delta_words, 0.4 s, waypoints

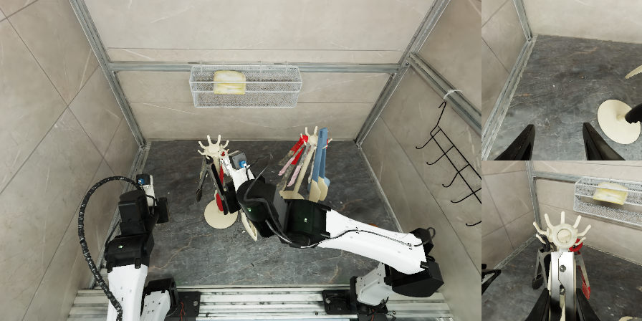R -18 486 350, -46 27 85, 88 -3 48, 25. L -260 641 361, -13 57 81, 99 0 15, 50. Camera 886, 1 77 64, 100 -1 0

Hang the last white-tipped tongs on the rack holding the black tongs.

R left 1 up 2 away 1 tipleft 1 close 25 L right 0 tipaway 0 close 1
